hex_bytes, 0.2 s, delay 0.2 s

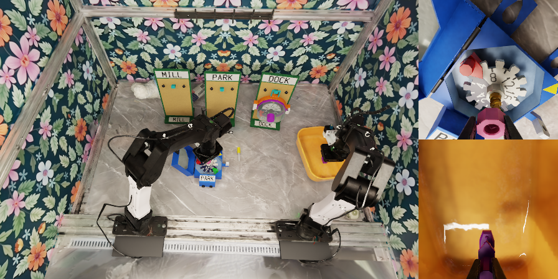R 483 916 449, 3 99 12, 100 -3 3, 11. L -9 915 446, -1 100 -1, 82 1 58, 25. Camera 990, 0 86 51, 100 0 0

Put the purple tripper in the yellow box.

7F07FB8567F3810800F1F800800800800800800CB4
